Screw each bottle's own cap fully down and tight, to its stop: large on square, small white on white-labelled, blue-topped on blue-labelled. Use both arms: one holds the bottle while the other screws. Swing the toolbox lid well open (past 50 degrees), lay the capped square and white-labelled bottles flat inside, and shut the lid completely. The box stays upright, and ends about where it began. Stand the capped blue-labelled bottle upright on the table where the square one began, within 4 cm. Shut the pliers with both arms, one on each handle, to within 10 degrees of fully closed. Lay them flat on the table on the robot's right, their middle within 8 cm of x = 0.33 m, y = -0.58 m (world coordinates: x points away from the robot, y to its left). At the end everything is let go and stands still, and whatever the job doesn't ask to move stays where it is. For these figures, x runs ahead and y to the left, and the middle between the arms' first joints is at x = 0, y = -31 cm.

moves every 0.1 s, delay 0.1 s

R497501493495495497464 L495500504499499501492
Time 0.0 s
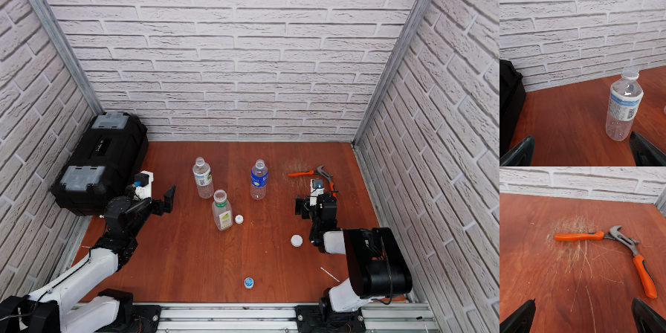C551 R561703382502543590600493501093 L432671373525517595596504474093

R494502487489490494464 L489499508497498503492
R490501482485485491481 L482498514496496505500
R489499481483483490500 L479494519496496506500
R488502480482482490500 L476492523495495508500
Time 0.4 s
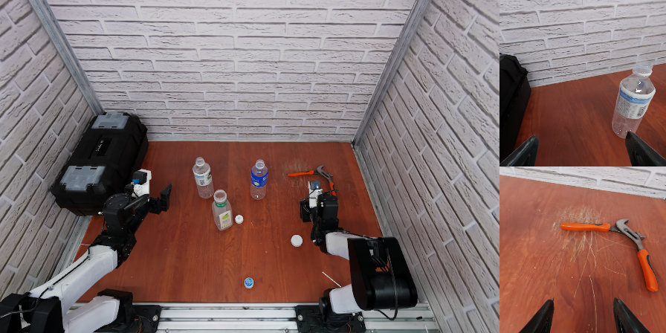C551 R560703378497551586599488510058 L428672376521521595597505478085

R488506476479481489500 L473494524493495509500
R488509473478481489500 L470495525492495510500
R488507473478481489500 L469496525491495510500
R488506472479481489500 L469498525490495510500
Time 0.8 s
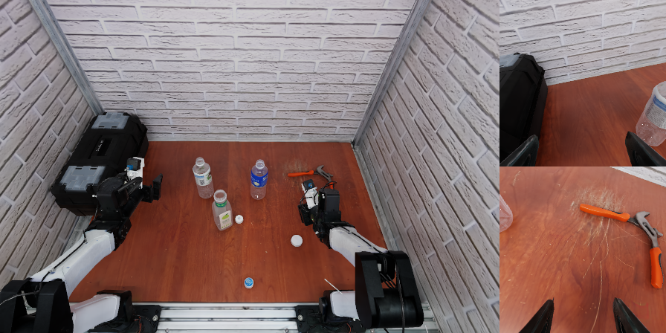C551 R557704372490568573593481531058 L417670385510530595598512486085

R487505472479481490500 L470499524489495510500
R487504471480480490500 L469499524489495510500
R486502470480480490500 L467499523488494510500
R486503469479479490500 L466499523488494509500
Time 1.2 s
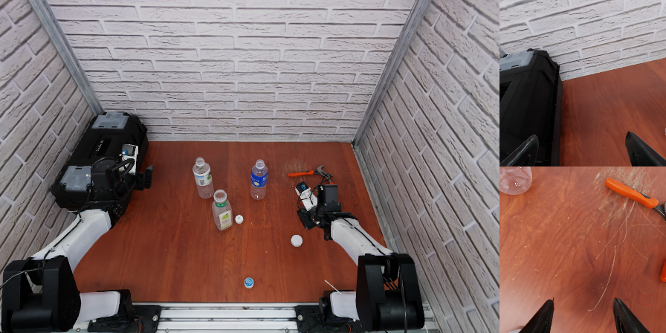C551 R555705366487581557585479549058 L408669394502539592598519489085

R486504469478480490500 L465499523488493509500
R488506468478480490500 L465500523487493509500
R489507467477481489500 L465501522486493509500
R492507466478482489500 L465501521486494509500
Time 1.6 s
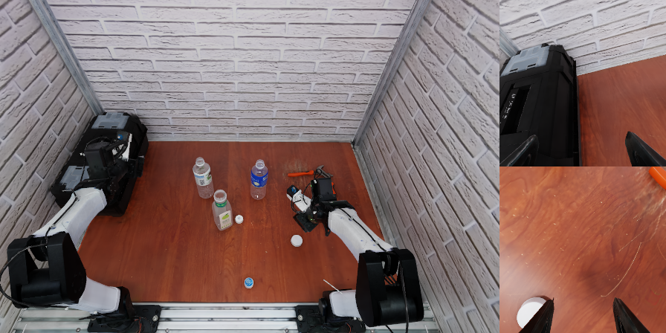C551 R551705359486591539572483567058 L398668403493549587596526494085

R494505469480483489500 L468502518487494508500
R497504473483486491500 L474503512489495506500
R498503475484487491500 L479504508490496505500
R498502477485488492500 L481504507491496505500
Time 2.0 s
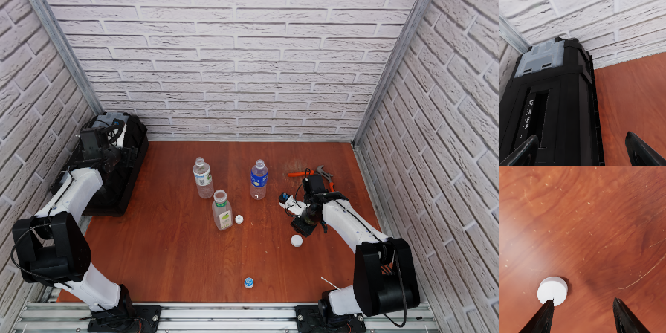C551 R549706353489597522561489578058 L390667409485556581595531496085

R498501478486489492500 L482502507493496504500
R499500481488491493500 L485501506494497504500
R500499481489492494500 L487501504495497503500
R500499482489492494500 L487500504496498503500
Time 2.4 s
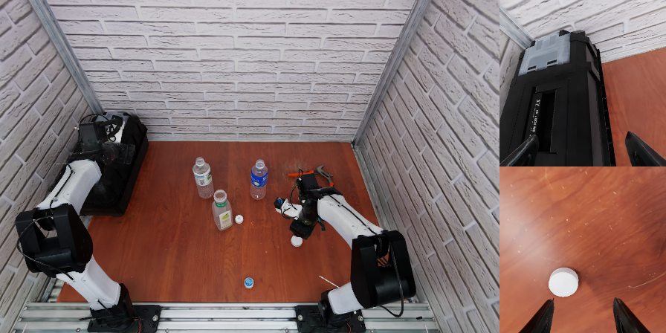C551 R547707350493599513553493584058 L387668412482560578594534496085

R499499483489491494500 L487499505496498503500
R498500483489491494500 L487500505496498503500
R499500483489491494500 L488499505496498503500
R501499485491493495500 L491500503497498502500
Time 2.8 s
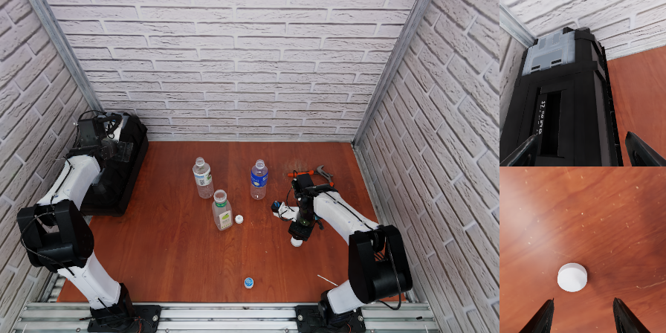C551 R547707347496600507548496588058 L385668413480562576594535496085

R502498488493495496500 L493500501498498501500
R502497490495497497500 L494500500
R501497492495498498500 L494500501
R500497492495498498500 L494499501
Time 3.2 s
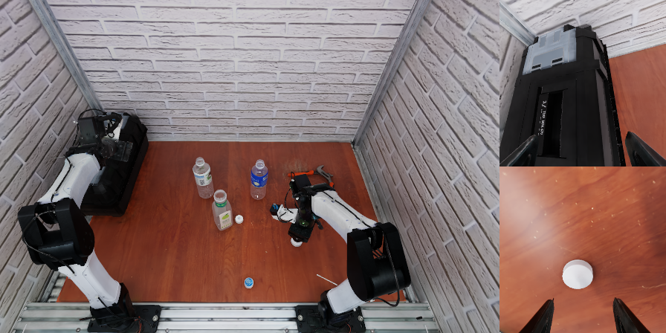C551 R547707346498600503545498589058 L384668414479563575593535496085

R500497493496498499500 L494499501
R501498493496498499500 L495499501
R501499494497499499500 L497499501
R501499497
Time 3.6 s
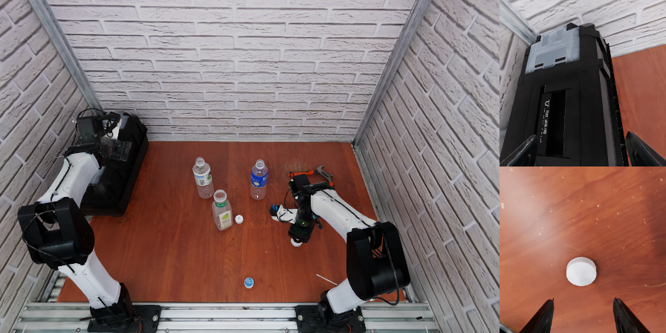C551 R547707344499600500544500590058 L383668414478563574593536497085

hold
hold
hold
hold
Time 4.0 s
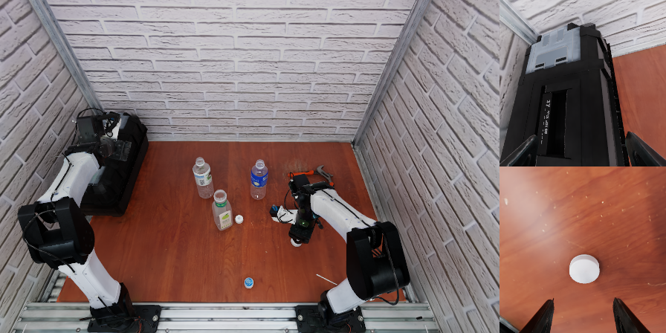C551 R547707344500600499544501590058 L383668414478563574593536497085

hold
R499511502 L495510510
R498521503501499500500 L489520520500501501500
R498523502 L489521520
R498527500 L491525518
R498528501 L494523516503502500500
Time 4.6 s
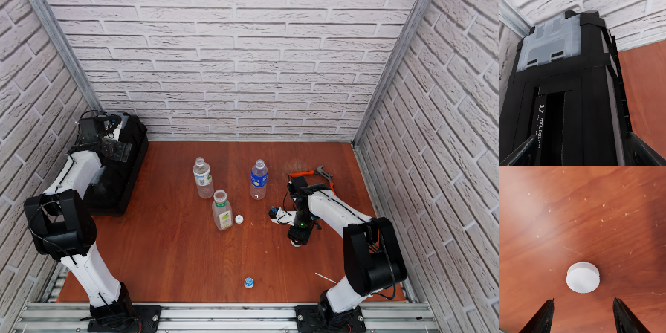C551 R547712344500600499543501590058 L379676418477566571593536496085

R499526501 L497519514505503500500
R500524500 L500523509504502500500
R499515501 L502520504
R500509501 L502520500
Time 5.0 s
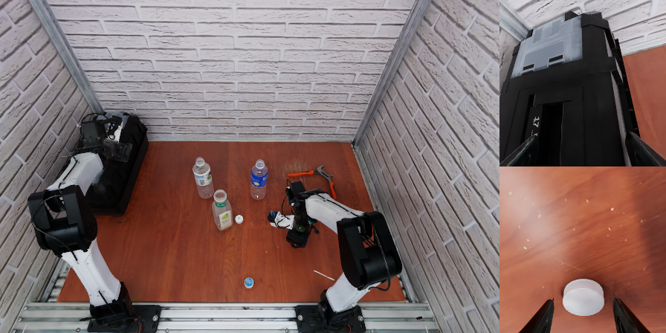C551 R546718345500600499543501590058 L378678422478562575593537497085

R500506499 L502521498497501499500
R501505497 L502521497496501499500
R501507496 L502521497496501499489
R501509495 L502521497496501499489
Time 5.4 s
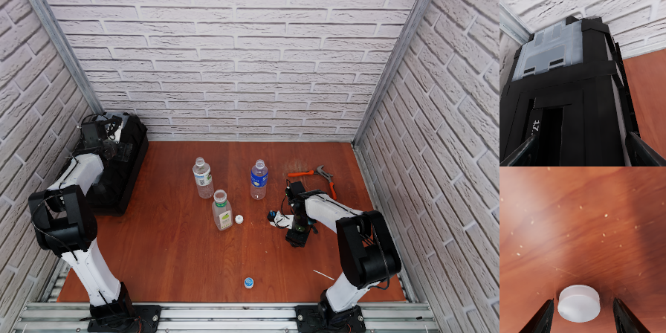C551 R546718345500600500543500590058 L378678422479560577593537497080

R501508496499500500469 L500519496496500500466
R501506498499500500469 L498518496496498500471
R500505498499500500483 L493515494496497501485
R500504498499500500488 L494516494495497502485
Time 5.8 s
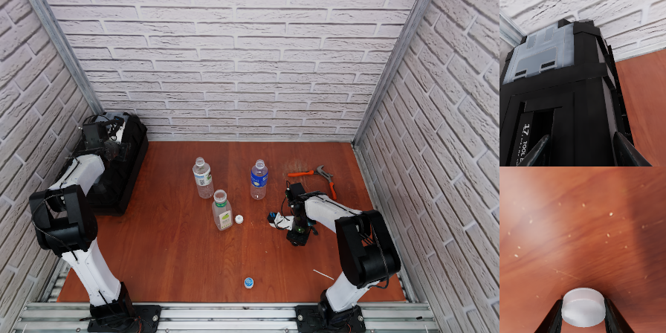C551 R546719345500600500543500590039 L380678423482560578593535495061

R500504498499500500488 L494516494495497502485
R501504498499500500488 L494516494495497502490
R500504497 L494516494495497502490
R500504498 L494516494495497502490
R500495498 L496513494495497506490
R500486498 L498510494495497510490
R501471498 L500508494496497516490
R500456499 L502507493496496523490
R500454501 L501506493496496523490
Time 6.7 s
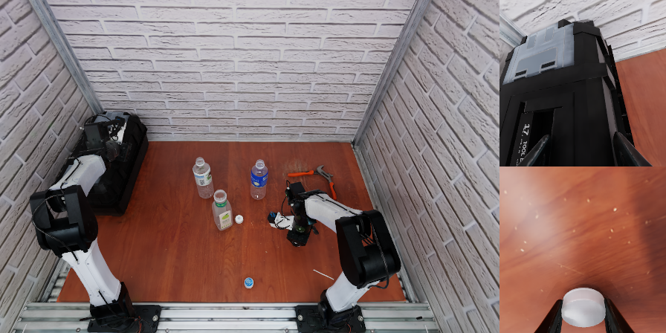C551 R546717345500600498543502590039 L381678423479559578592540495061

R500465498 L502506493496496526490
R501480494 L503506493496495528490
R502489493 L504506493496495531490
R501490497 L504506493497495532490
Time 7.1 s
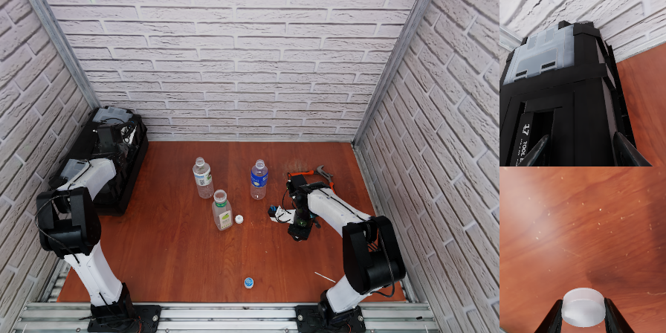C551 R546709345500600498543502590039 L385677423467552579580559495061

R500490499 L504507493497494532490
R500490500 L504507493497494531490
R499490501 L504508493498494531490
R499491502 L503508493498494530490
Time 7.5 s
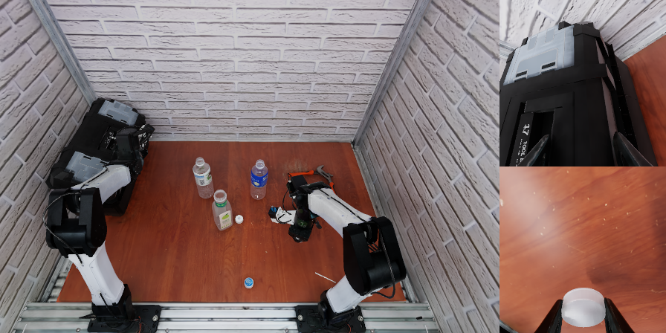C551 R546708344500600498543502590039 L391677423452537580556583496061

R499495502 L503508493499494530490
L502508493499493530490
L501509493500493530490
L500508493500493529490
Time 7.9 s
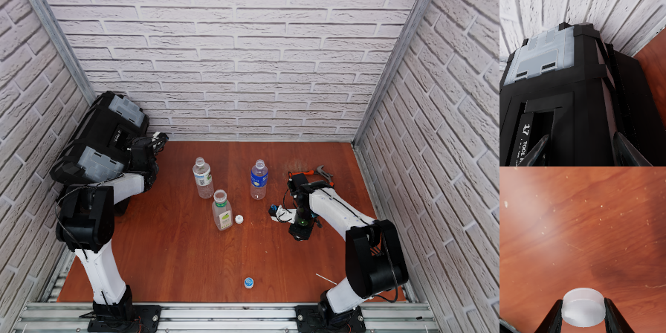C551 R546707345500600499543501590039 L395678423445522580532595496061

L499508493501493528490
L498508494501493528490
L497508494502494527490
L497507493503494527490
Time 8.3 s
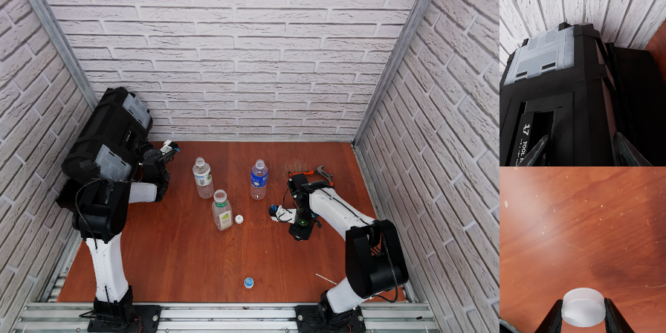C551 R546707345500600499543501590039 L400682423440504580502600496061

L501506498503500518514
L505504503503506509513
L509503508502512503511
L519495513504517501500
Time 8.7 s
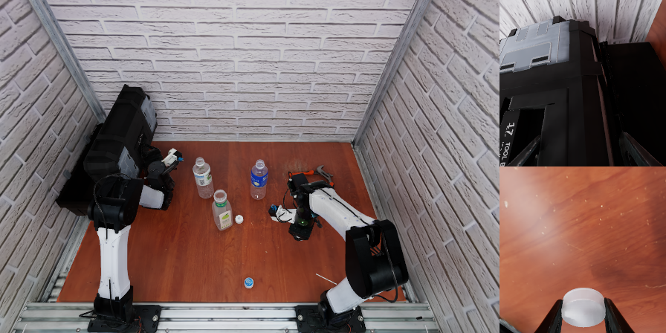C551 R546707345500600499543501590039 L401688423442494582483598495073

L515489511506514499500
L515487509507513498500
L514486508507513497500
L514486508507512497500
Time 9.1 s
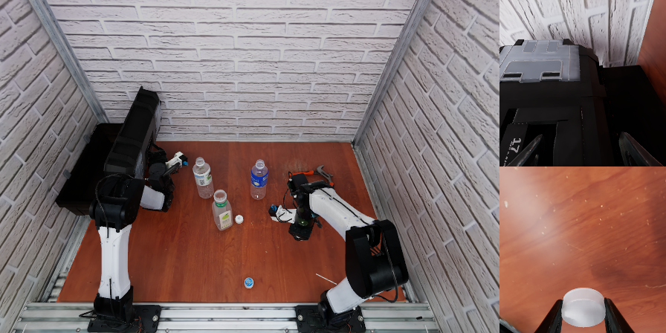C551 R546707345500600499543501590039 L408690426456495590480598496073

L510486505507509496500
L512486505506509496500
L513486505506510497500
L514486505505510497500
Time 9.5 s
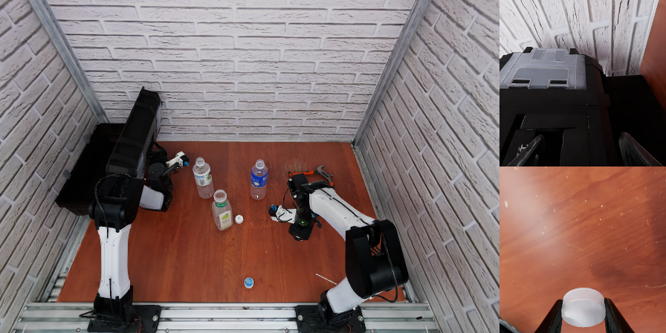C551 R546707345500600499543501590039 L409689428461494592481598498073

L514485505505510497500
L514485504505510497500
L514485504505509497500
L511485503505507497500
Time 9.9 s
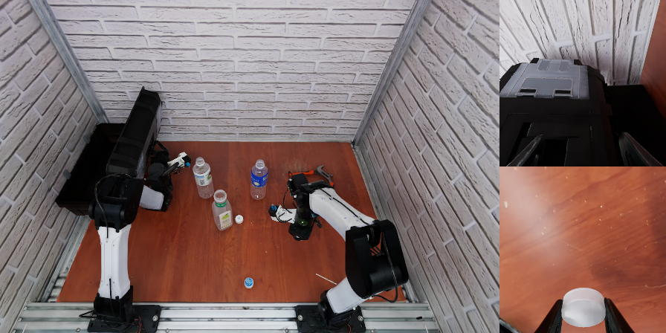C551 R546707345500600499543501590039 L412689429469494595481598500073

L508485502504505496500
L506485501504504496500
L505485501504504496500
L505485501504504497500
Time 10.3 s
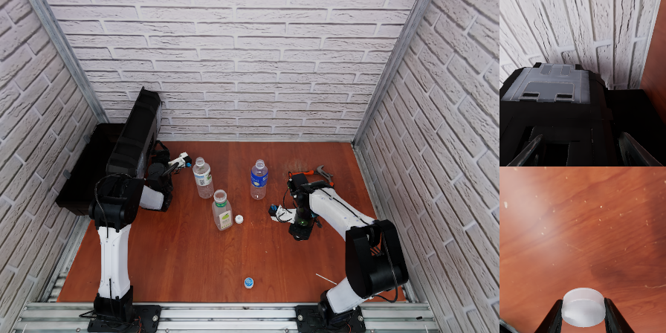C551 R546707345500600499543501590039 L413689429471493595481598501073

L504485501504503497500
L503485500504502498500
L502486500504501498500
L501486500503501499500
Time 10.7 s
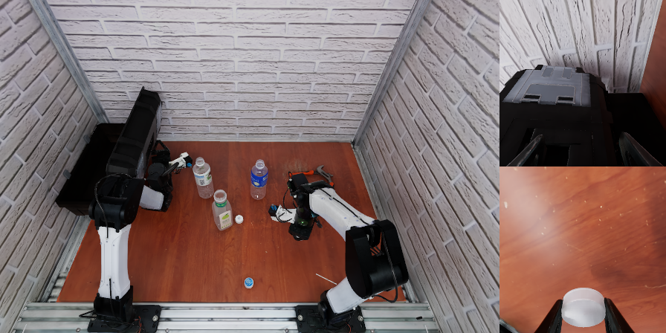C551 R546707345500600499543501590039 L414689429472493596483599502073

L501488500503500499500
L500491500
L500497500
hold
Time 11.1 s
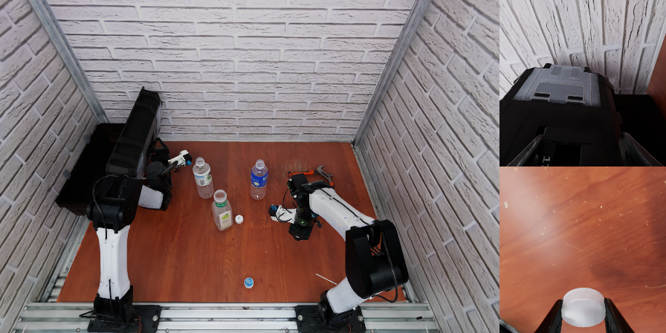C551 R546707345500600499543501590039 L414686429473491596484599505073

hold
R498494499502498501490 L508488503496499501518
R495487498504497501490 L517476506491498502518
R493481498506496502490 L523465509488497503510
